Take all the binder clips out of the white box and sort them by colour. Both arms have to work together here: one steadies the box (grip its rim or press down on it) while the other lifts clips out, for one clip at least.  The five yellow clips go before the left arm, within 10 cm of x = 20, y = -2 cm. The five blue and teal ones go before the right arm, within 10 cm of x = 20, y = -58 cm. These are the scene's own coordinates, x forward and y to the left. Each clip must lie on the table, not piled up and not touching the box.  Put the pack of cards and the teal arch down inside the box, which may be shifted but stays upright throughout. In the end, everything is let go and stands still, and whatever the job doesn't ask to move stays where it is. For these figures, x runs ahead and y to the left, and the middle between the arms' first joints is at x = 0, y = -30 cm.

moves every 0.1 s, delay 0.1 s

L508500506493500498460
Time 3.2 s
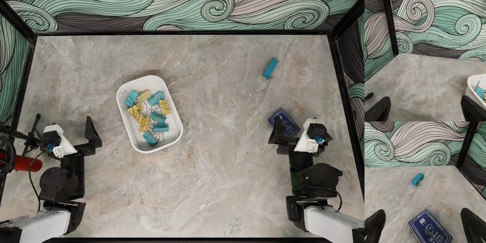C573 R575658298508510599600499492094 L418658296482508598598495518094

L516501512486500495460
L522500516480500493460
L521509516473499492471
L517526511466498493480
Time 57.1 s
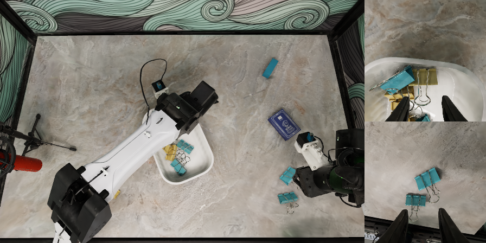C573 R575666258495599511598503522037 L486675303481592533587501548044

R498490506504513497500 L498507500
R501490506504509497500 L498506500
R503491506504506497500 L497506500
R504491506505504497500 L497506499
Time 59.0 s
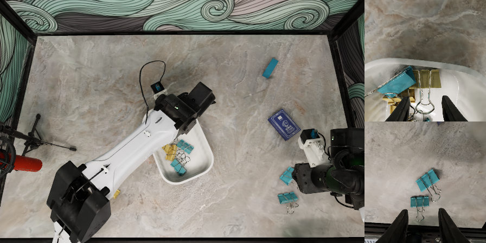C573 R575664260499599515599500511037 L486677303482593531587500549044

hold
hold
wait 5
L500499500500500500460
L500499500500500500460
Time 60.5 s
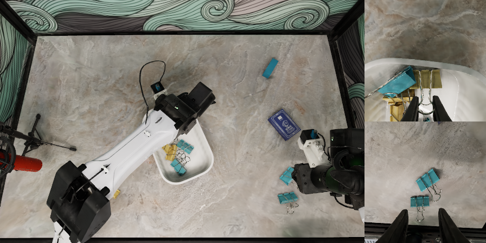C573 R575664260499599514599500511037 L486677303482593531587501549020

L520476499
L518470498
L508468494499499501490
L500466493500499501490
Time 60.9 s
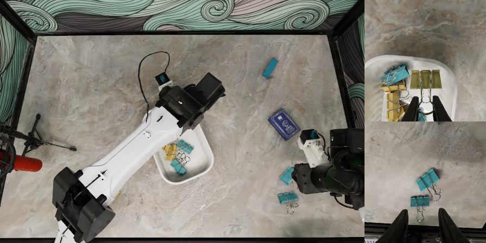C573 R575664260499599514599500511037 L492662305487592537588493548020

L496467492501499500490
L497460494503499498490
L500457497506499496490
L501454498508499495490
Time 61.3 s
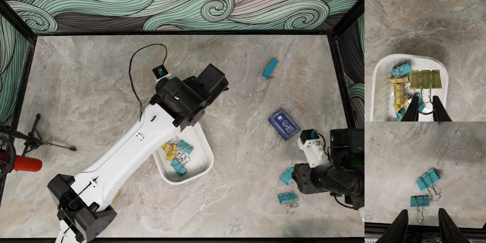C573 R575664260499599514599500511037 L491652304488592538587492548020

L501468497506499497490
L501482498504499499490
L501493499
L501497500
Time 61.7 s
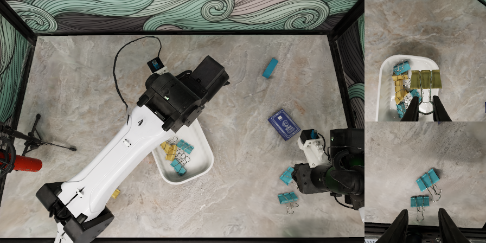C573 R575664260499599514599500511037 L491644303491591540587488548020

L502497502
L503497503503499499490
L503498503
L503499502
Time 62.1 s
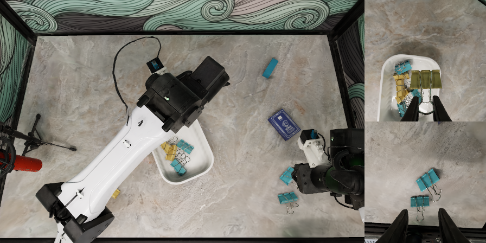C573 R575664260499599514599500511037 L491644303490591541587488548020

L502500501
L501500501
hold
hold
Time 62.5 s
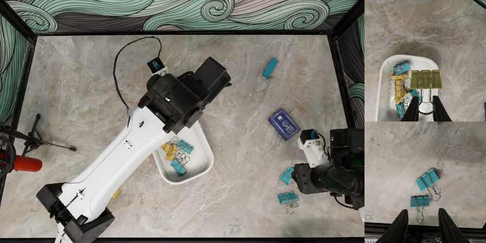C573 R575664260499599514599500511037 L492644303490590542587487548020

hold
hold
hold
L499498500
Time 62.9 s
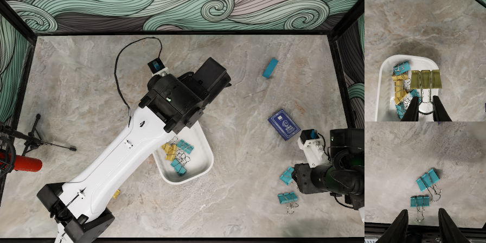C573 R575664260499599514599500511037 L492644303490590542587487548020

hold
hold
hold
hold
R488500503500503501515 L488495493500501501490
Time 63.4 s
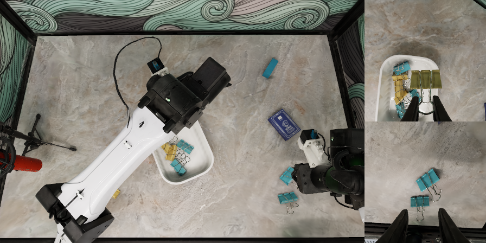C573 R575664260499599514599500511037 L491644303490590542587487548020

R475501507500505501515 L475490487
R465501510501507501509 L465488481500502502490
R463502513501510500500 L463485483
R467502516502513500500 L464490488503502500490
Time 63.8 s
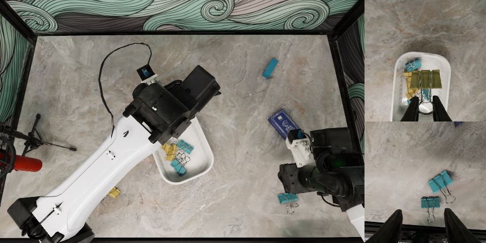C573 R564665260498599513599500512052 L482641295489591541587490547020

R468500519503514500500 L465499489502502501490
R468497522504514500500 L466506488501502502490
R466496523505513500500 L465508488501503502490
R465497522505513500500 L465510488501503502490
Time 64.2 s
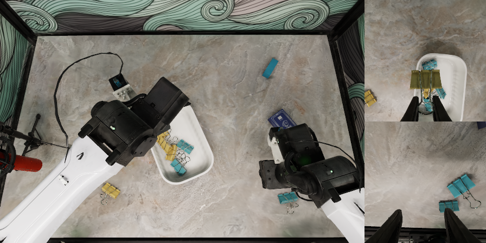C573 R553666262500599513600499506052 L469640289487590541588491547020

R466498521505514501500 L465511488502503501490
R469497520505513501500 L469511489502503501490
R468497521505513501500 L470515489501503501490
R467497521505513500500 L471517490501503502490
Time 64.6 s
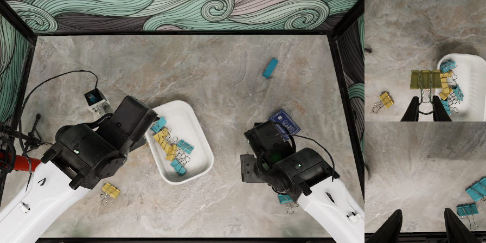C573 R542666265501599515600499498052 L456643282487589543589492546020

R471498519504512500500 L476517492501503501490
R471499519504512500500 L477518491501504501490
R470499519504513500500 L476519491501504501490
R475499517504511500500 L482517494500504501490
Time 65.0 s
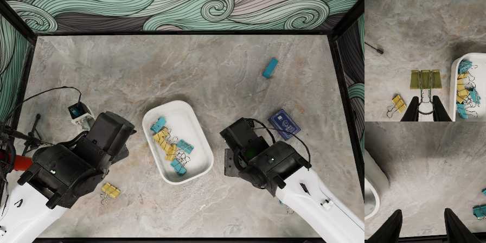C573 R532667269502599516600500490052 L446649277485589544589493544020

R474499516504511500500 L481517493500504501490
R474500516504512499500 L480518493500504501490
R469500518504512499500 L475522489499504501490
R468501517504513499500 L475521488499505501490
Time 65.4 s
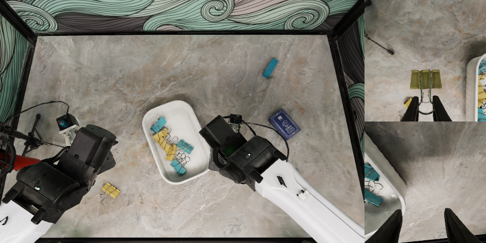C573 R522667272502598519599501483052 L437654272483588544590496544020

R472502515503513499500 L479520490500505501490
R474501514503514499500 L482520491500506501490
R477501513503514498500 L484520493500506501490
R478502512503513498500 L486520495499506501490
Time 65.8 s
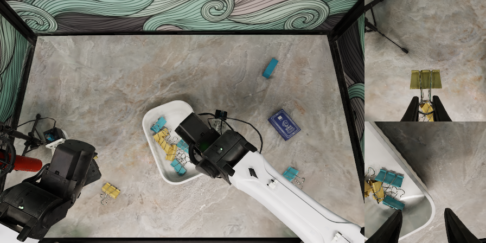C573 R512667275503598521596503474052 L428660267481587545591498542020

R480503511503513498500 L488521497499506501490
R482503511502513497500 L490522499500506501490
R483503511502513497500 L492522500500506500490
R484504511502513497500 L494521501500506500490
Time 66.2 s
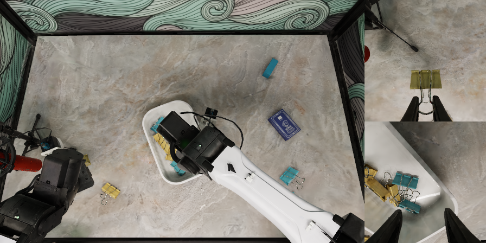C573 R504667278504597522593504464052 L422666263479587545592501540020

R486504509502513497500 L496520504501505500490
R488504508502512497500 L498519505501505499490
R493504507502510497500 L501514506501504499490
R495504506502509496500 L502511507501503498490
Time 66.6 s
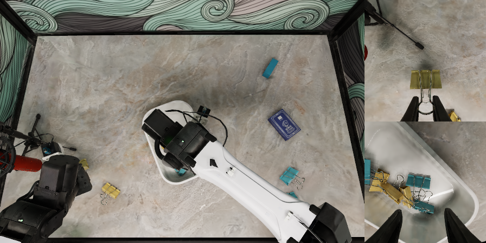C573 R498667279506597523590505456052 L419672262479587545593503538020

R496505507502509496500 L503510508501503498490
R494505507502508496500 L502512506500502497490
R497505506502506496500 L503511505500502497490
R498505506502506496500 L504511505499502497490
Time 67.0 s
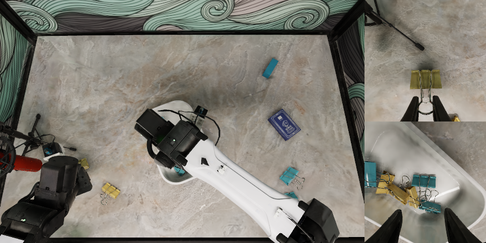C573 R496667280507597523587505451052 L419674263479586546593503537020

R497505506502506497500 L504512505499502498490
R495505507502506497500 L503514505
R496506506501505496500 L503513504
R499505505501504496500 L503509504
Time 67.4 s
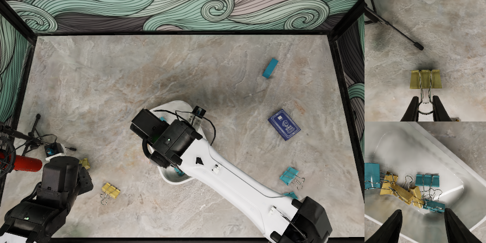C573 R493667281508597524585506447052 L419676263479586546593503537020

R502505505501503496500 L503506504
R504505504501502496500 L503506504
R503505505501502496500 L503506503
R503505505501502496500 L503506503499502498490
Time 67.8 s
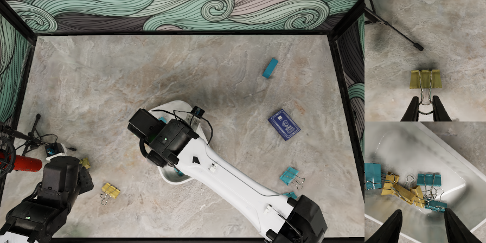C573 R493667281509597524584505446052 L419677264480586547593502536020

R502505504501501497500 L503505502
R502503502 L503503501
R502501501 L502502501
hold
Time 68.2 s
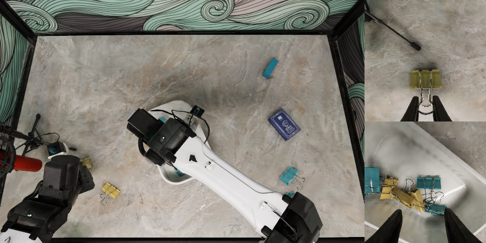C573 R494668282512596524584504446052 L420678264482586547594501535020

hold
hold
hold
R500505499499501500500 L499500499499499500517
R500509498498501500500 L500500499499499500517
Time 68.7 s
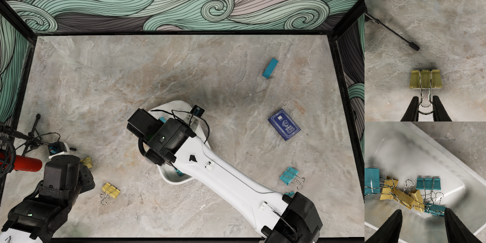C573 R494668282512596525584504446052 L420678265482587547594501535021

R500512497497501500500 L500500499499499500515
R500516496495502500500
R499518496495502501500 L501490498500504500500
R498518496494502502500 L501480497500508500500
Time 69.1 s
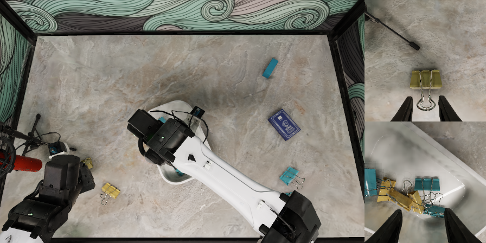C573 R494671281513596523583502445052 L420678264482587546594501535036

R498517496495501502500 L502473498501515500500
R497516496496501503500 L503470501501520500500
R497516497496501503500 L507474501500524500500
R496515497497501503500 L512478501498525500500
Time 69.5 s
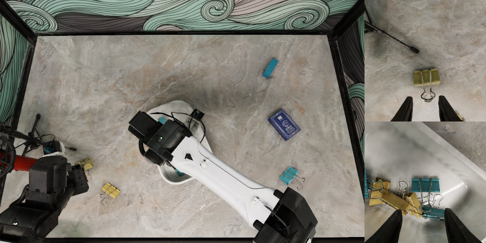C573 R494675280514597520583500444052 L419671264488586549597500522036

R495511498498501503500 L512484501498521500500
R497512498498501502500 L514486503499520500500
R497511499498500502500 L514489504500518500500
R498512499497500502500 L514490505501517500500
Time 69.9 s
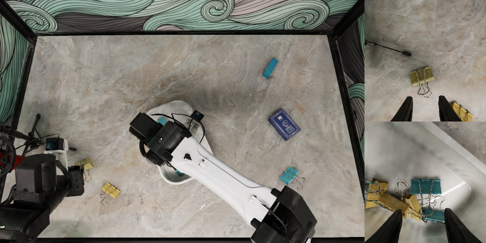C573 R494676280513597521583501444052 L422668264497587549600501504036

R498511498497500502500 L511490505501513499500
R498510498497500502500 L511491505501512499500
R498510497497500502500 L511491506501512499500
R498510498497500502500 L512491507502512499500
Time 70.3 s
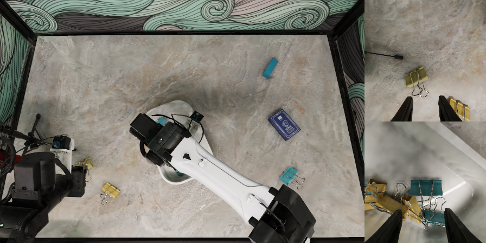C573 R494678281513597521583501444052 L424667265502588548600501493036

R498511497497500502500 L512490507502513499500
R498510497497500502500 L510490507502510499500
R498508497 L508490506503508499500
R498507498 L506492505502505499500
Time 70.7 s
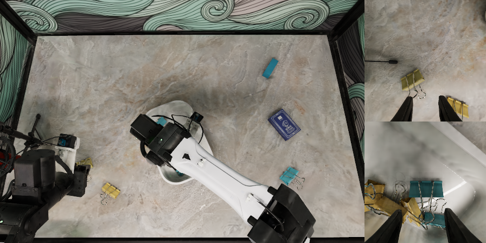C573 R494679280513597520583501444052 L426666266506588547599501484036

R498506498 L505492504502504499500
R498506498 L504492504502503498500
R498506498 L504492504502502498500
R499506498 L503494503
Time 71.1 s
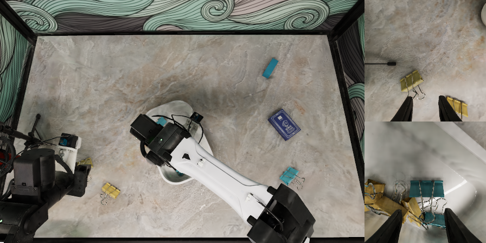C573 R493679280512597520583501444052 L427665266508588548598501482036

R500504499 L502496502
R501502500
hold
hold
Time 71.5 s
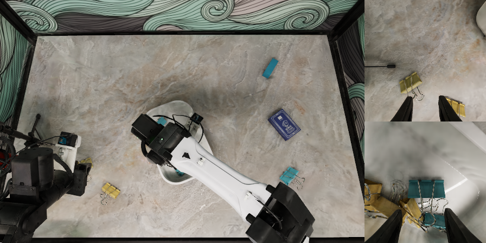C573 R493680280511598518582501443052 L427664267509587548598500481036

hold
hold
R500499500501500499460
R500499500501500499460
R500499500501500499466
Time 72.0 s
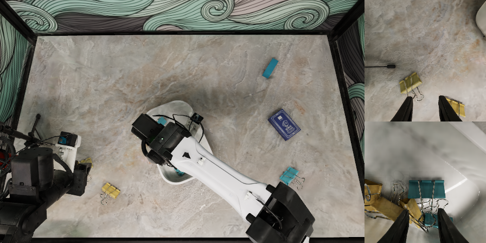C573 R493680280511598518582501443019 L427664267509587548598500481036

R500499500501500499482
R500499500501500499482
R501500500501500499482
R508490500
R516481500
R519463498
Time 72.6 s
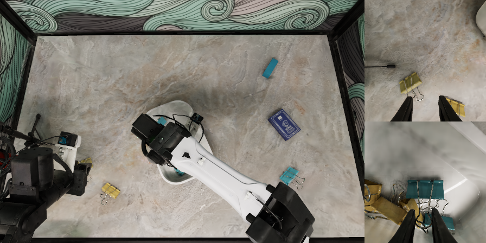C573 R494681280512598518582501443019 L427664267509587548598500481036

R522444496
R516424498
R509410500504499504490
R506429499503498504490
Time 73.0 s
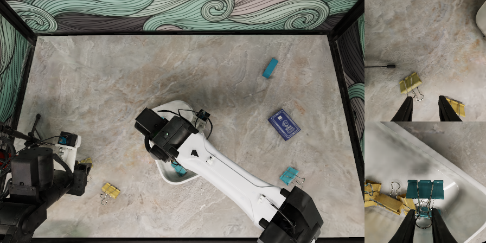C573 R497667281512598518582500442019 L427664267509587548598500481036

R510442494505498505490
R512451493507499506490
R508461495506499506490
R506468497506499505490
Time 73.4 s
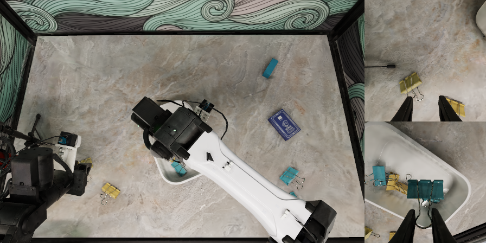C573 R497654280507597522582507443019 L427664267509587548598500481036

R505479498504499503490
R504485499503499502490
R503486499503499502490
R503486499503499502490
R503486499503499502490
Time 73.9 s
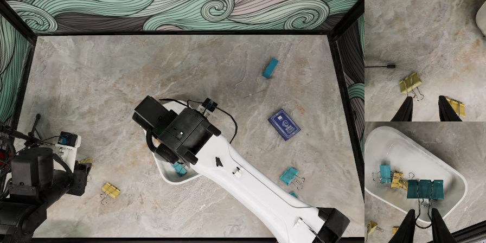C573 R498651280506597523582508443019 L427664267509587548598500481036

R502488499
R502494500
hold
R500503500
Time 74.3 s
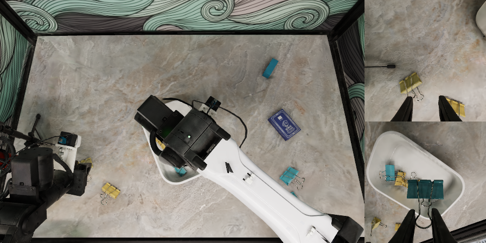C573 R499648279504597526582511444019 L427664267509587548598500481036

R499503501
R499502501
R499502501
R498502501
R499502501
R499502501
R499502501
R499502501
R499502501
R499502500
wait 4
R511496493499498499490 L513501502500507501508
R522491485498495498490 L526502503499514502508
R523489485498495499490 L525502504499513502505
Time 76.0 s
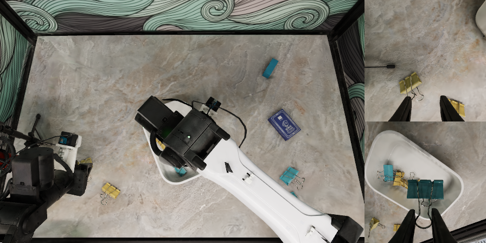C573 R501650278507597523583508445019 L430665267511588547597500476043

R528482480500494501490 L526501506500513503500
R531480477500493503490 L527500507501513503500
R537484471499492502490 L534499508501516503500
R525486480500493504490 L523499508502511502500
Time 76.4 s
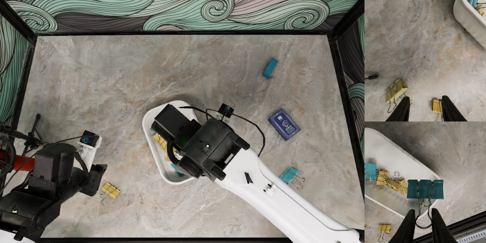C573 R512648272509597522586504449019 L440666267516589542592501461044

R523493481500493504490 L522499508502511502500
R524499479499492504490 L524500508502513502500
R528504475498491503490 L530500508501515503500
R529503474498491504490 L533501508501518503500
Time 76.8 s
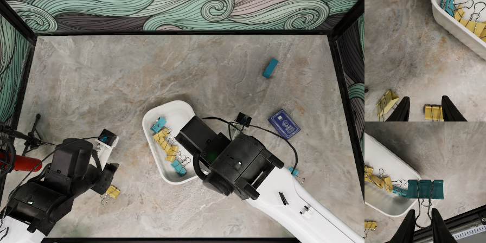C573 R522649265509598520589501454019 L448666268520590539586503449044

R528504475499490504490 L534500508501519503500
R522505479499491504490 L529500507501517502500
R522509480498490504490 L530501507500519502500
R523512480498489504490 L532502506500521502500
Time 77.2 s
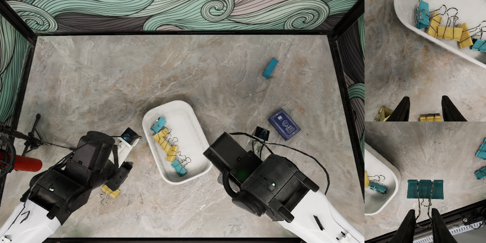C573 R532651258508598519592500461019 L456666271523591535576506435044

R517509483499490504490 L527502504499518502500
R517509482499489504490 L529502502499520502500
R517510482499488504490 L530502501498522502500
R523515479497488503490 L534503500497526502500
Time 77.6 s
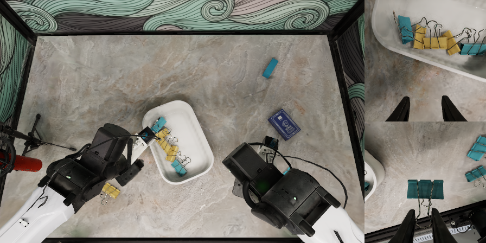C573 R540656253506598517595499468019 L465666273526592530562508422044

R523515478497487503490 L534505499496528503500
R519515480497486503490 L531506497495529504500
R516516482497485503490 L529505495495529504500
R513517485497485503490 L527506494495529504500
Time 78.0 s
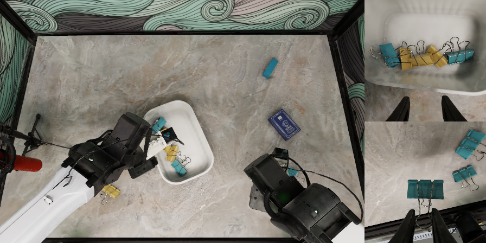C573 R549662246507599513597496478019 L475667276529593521540509409044

R511518487498485503490 L525506492495530504500
R508518489498485503490 L523507491494530504500
R505518490498485503490 L522507491494530504500
R502518493499487503490 L520507490493530505500
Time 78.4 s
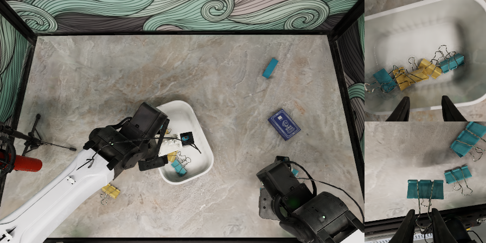C573 R555669242507599509599494490019 L483667277529595512514508401044

R500517495499489504490 L518507489493529505500
R498512497500492504490 L512507487493522504500
R496509499501494505490 L508508486493520503500
R495509500502496505490 L507508486493519503500
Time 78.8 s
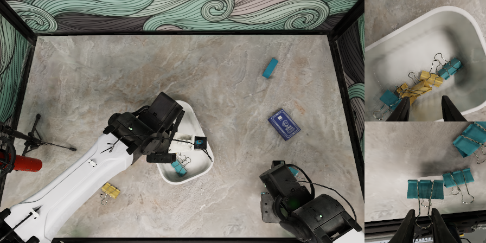C573 R557674241508599507600492498019 L489667278528596505491507401044

R495509499502498505490 L508507488493518503500
R495507499501499505490 L507508488493515503500
R495506500501499505490 L506507487493514502500
R495506500501499505490 L506507487493513502500
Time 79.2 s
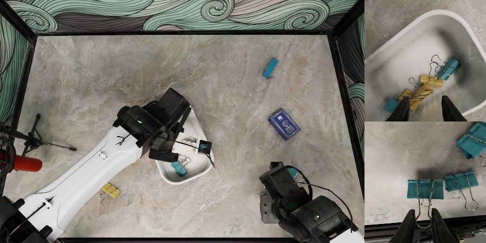C573 R557677240507599508600493499019 L491667279525597500477506403044

R495508499501499505490 L508507488493513502500
R494508499501499505490 L508508488493513502500
R494505499501499505490 L505508488493509502500
R494502500501499505490 L501508487493506502500
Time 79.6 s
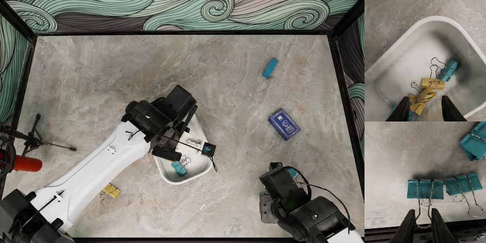C573 R558679240507599508600493499019 L494667279524597497467505406044

R494500500501499504490 L499507487494504501500
R494500499501499504490 L500506488494503501500
R494500498501499504490 L500506489494502501500
R495500498500499504490 L500506489494502501500
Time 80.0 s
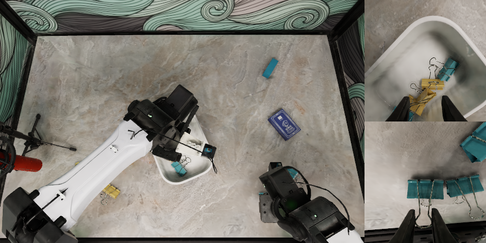C573 R557679241506599509600494499019 L493667278523597495465504406044

R495500498500500504490 L501506491495502500500
R496500499 L501504493496501500500
R497500499 L500502496
L500501498
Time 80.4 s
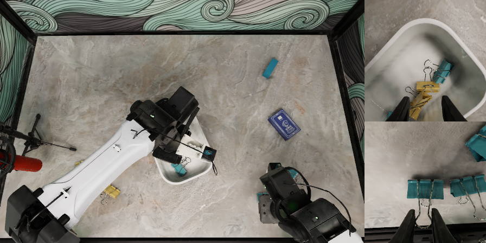C573 R556679240503600509600497499019 L493669276522597491464500407044

hold
hold
hold
hold
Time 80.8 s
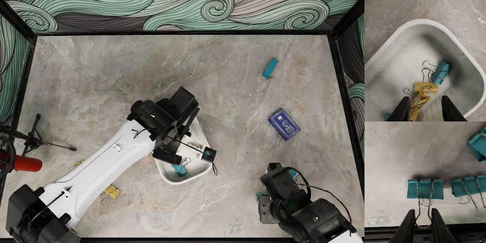C573 R556679240502600508600498499019 L493669276522597490464499407044

hold
R501500500500500499519 L499504501
R501500500500500499519 L498509500
R501500500500500499517 L497514500
L496517500501499500500
R501488501500497499500 L496517501
